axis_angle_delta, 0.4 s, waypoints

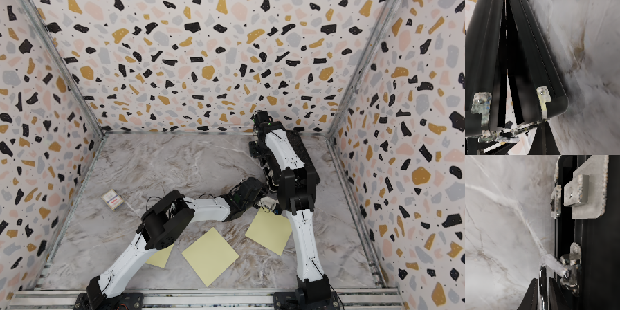R 553 -191 73, 31 5 -95, 15 -99 0, 10. L 407 -216 44, 66 -61 -44, -34 28 -90, 0. Camera -125 -54 887, 64 -2 -77, -1 -100 2

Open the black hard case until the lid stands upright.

right position: 0.7 0.7 3.2; rotation: 0.66 -0.73 0.17 5.5; gripper: 0.0
left position: 0.0 0.6 -0.2; rotation: 0.44 0.54 -0.72 0.5
